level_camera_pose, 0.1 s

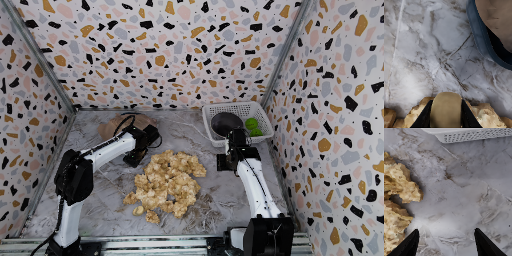R 182 765 426, -1 92 38, 100 -1 4, 66. L -241 844 480, -32 93 17, 43 -1 90, 31. Camera 930, 3 78 63, 100 -4 0
R545691356499592538600499504066 L440711370468593517543499590031

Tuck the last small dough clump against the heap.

R545691356499592538600499504065 L443717377465592517546501589030
